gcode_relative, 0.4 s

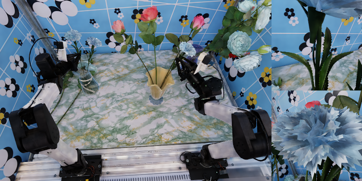R 391 -191 313, 78 52 34, 62 -71 -34, 28. L 499 305 268, 86 -48 -16, -45 -87 20, 4. Camera -88 29 827, 53 -1 -85, -5 -100 -2

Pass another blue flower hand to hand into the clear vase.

T1 G91 G1 X0.0 Y0.0 Z0.0 A0.0 B0.0 C0.0 S0.0
T2 G91 G1 X0.4 Y0.0 Z-0.5 A0.0 B0.0 C0.0 S43.1
